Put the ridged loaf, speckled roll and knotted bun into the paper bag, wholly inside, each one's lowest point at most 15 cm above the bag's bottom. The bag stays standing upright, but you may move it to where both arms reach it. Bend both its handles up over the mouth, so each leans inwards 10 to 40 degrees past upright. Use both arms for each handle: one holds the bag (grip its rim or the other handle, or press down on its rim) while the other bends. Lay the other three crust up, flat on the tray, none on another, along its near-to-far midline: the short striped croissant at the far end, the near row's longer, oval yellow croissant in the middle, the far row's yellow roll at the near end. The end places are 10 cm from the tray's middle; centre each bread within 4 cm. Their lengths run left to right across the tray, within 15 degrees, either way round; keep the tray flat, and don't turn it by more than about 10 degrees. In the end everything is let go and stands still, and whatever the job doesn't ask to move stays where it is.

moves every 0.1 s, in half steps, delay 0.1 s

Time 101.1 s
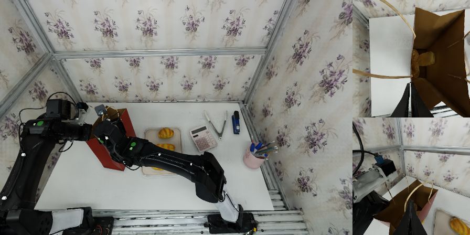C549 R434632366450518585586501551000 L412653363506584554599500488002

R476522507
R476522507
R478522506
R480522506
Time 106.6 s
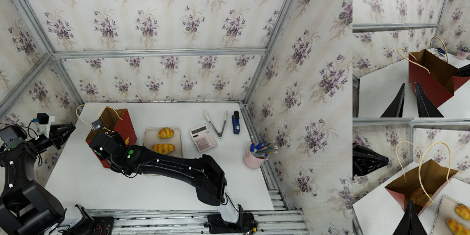C549 R431648355443537573579500561000 L397645366560517578580499439018

R502508498
R502508498
R502508498
R502508498
R502508498
R502508498
R502508498
R502506498
R502508498 L511506516500498500482
R502506498 L524510531500496500482
R502506498 L532516543500494502495
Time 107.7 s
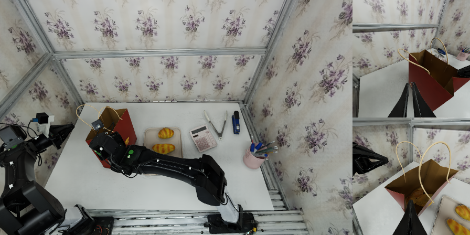C549 R431648355443537573579500561000 L397644367559517579580499440003

R502508500 L534520552500492502500
R502506498 L520504541500490502500
R502508498 L509490524500490502500
R502506498 L508476512502490502500
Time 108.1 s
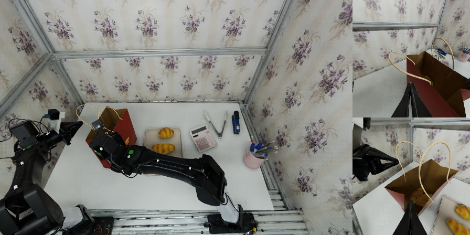C549 R431648355443537573579500561000 L403645372559518578580498440000

R502506498 L513472505502494502500
R502506498 L522468504
R502508500 L524468505
R502506498 L528474502
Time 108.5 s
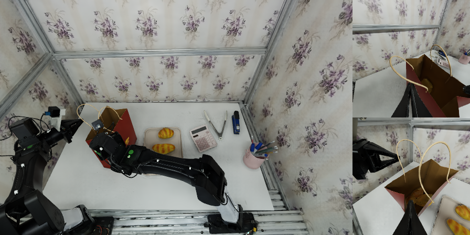C549 R431648355443537573579500561000 L406641372558517580581498441000

R502506498 L531478500
R502506500 L533482500
R502508498 L533488500
R502508498 L530494502
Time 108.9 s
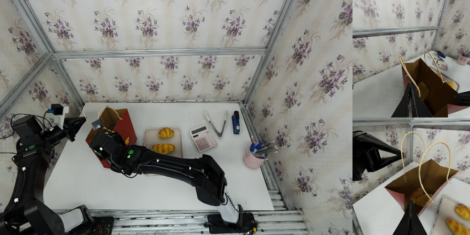C549 R431648355443537573579500561000 L412637371559517579581499441000

R502508500 L526500503498494500500
R502506498 L520506504498494500500
R502506498 L515512505498494500500
R502506498 L511518504498494502500
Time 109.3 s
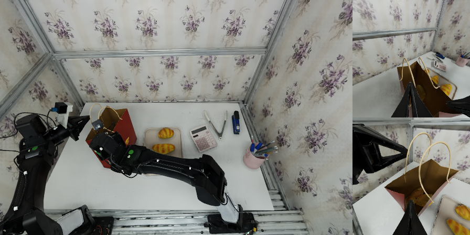C549 R431648355443537573579500561000 L417635370558517579581499441000

R502506498 L511518506
R502508498 L509516506
R502508498 L509516506
R502508500 L507516505
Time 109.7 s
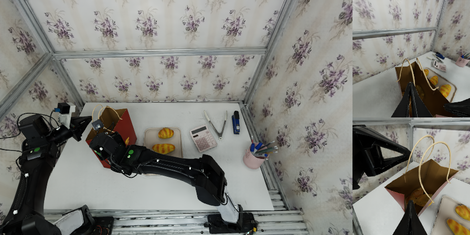C549 R431648355443537573579500561000 L419635370558518580581499442000

R502506498 L507516505
R502506498 L503516507
R502506498 L500514508
R502508498 L500514508
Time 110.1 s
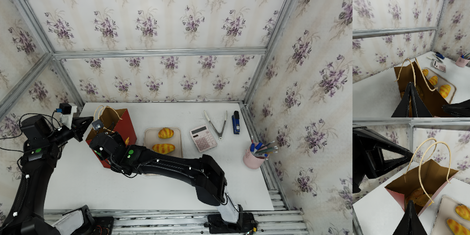C549 R431648355443537573579500561000 L420635369557518580581498442000

R502508498 L500514508
R502508498 L500514508
R502506498 L499510506
R502506500 L499506504
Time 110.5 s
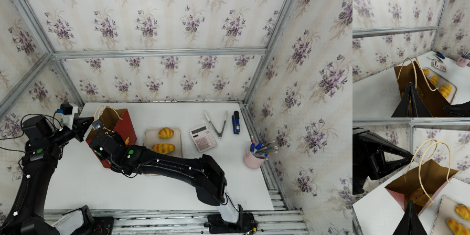C549 R431648355443537573579500561000 L420636370557518580582499442000

R502506500 L499502504
R502506498 L500502502
R502506498
R502506498
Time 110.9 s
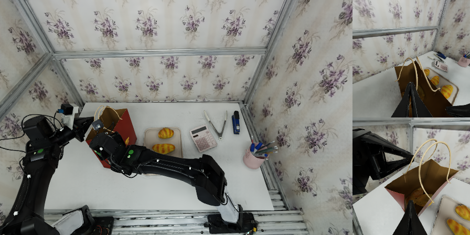C549 R431648355443537573579500561000 L420637370556518581582500443000

R502506498
R502506498
R503494496 L481498494
R501480494 L462494488
R502466492 L446490465
R498454491 L440484443
R493440493 L457478422500504502540
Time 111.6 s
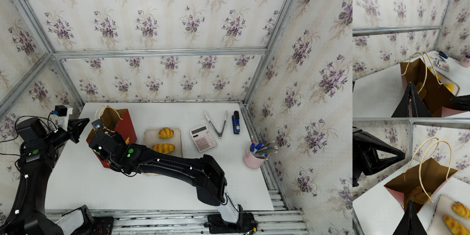C549 R432648354445541573579497561000 L413638369553519583584498446000

R491426494504502511500 L478476408500504502540
R489426496505502515500 L510480390493494505540
R487430495506502520500 L532484380488484508521
R486440497506502520500 L542492380484478507513
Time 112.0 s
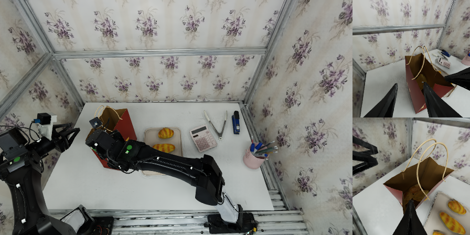C549 R433646354447545572579494561000 L405636358548521585587499451047

R484444497506500520500 L537500389480472506500
R498434487508500522500 L520510429482480500500
R515422478508500522500 L512514462482490496500
R533416468508500522540 L505516487487496493500
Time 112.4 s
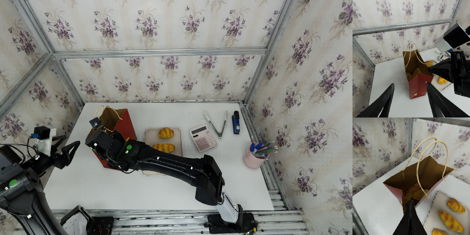C549 R434647353448547572579494561000 L411633341535527590593504463059

R552402464510502522540 L502508492493498496500
R574400456509504524540 L501500494
R586410450509504524522 L503498495
R583426453507504524513 L501494496
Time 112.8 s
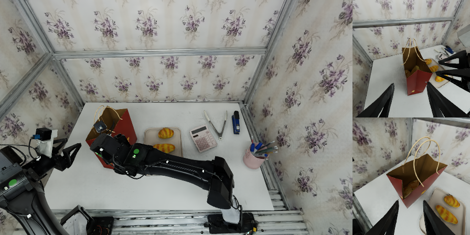C549 R442644347448547571578493562052 L411635340535530589593500464059

R569428459509504526500 L501494496
R541430478509504526500 L500494498
R518436491509504524500
R502438500507504524500
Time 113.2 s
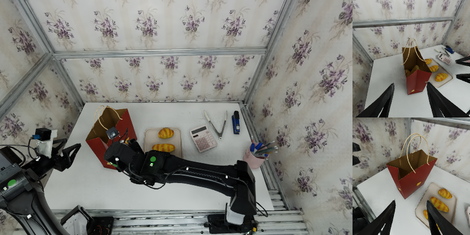C549 R452642340447546571578493562059 L411635339534531589593500464059

R500442502508504522500
R500444502508504522500
R500444502508502522500
R500448500506502520500
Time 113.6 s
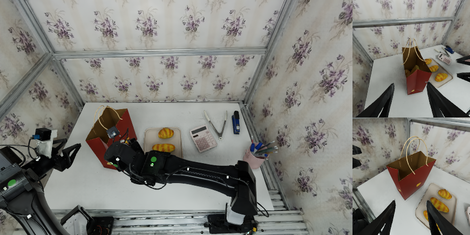C549 R452641340447544572579494561059 L411635339534531589593500464059

R502456498505502517500
R500470500502500511500
R498488500
hold
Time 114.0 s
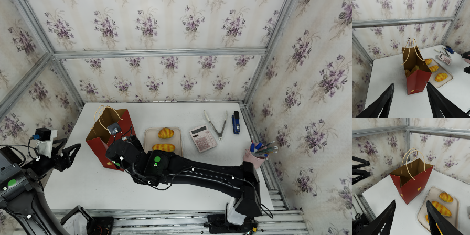C549 R453635340444538574580499560059 L411635339534531589593500464059

hold
hold
hold
hold
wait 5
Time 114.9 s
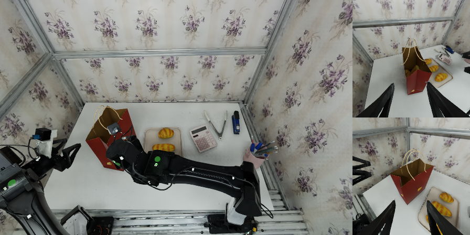C549 R453635340444538573579500561059 L411635339534531589593500464059

hold
hold
hold
hold
